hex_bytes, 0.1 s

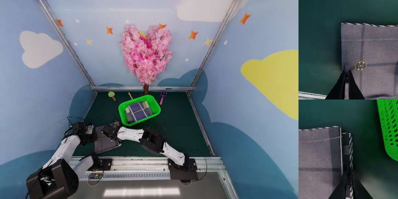R -256 781 281, -22 88 43, 94 8 32, 10. L -435 765 224, -2 97 26, 95 -7 32, 9. Camera 805, 1 76 65, 100 -1 0

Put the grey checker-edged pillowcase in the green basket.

85F7F1766800800800FFF83180E753800800800FFF
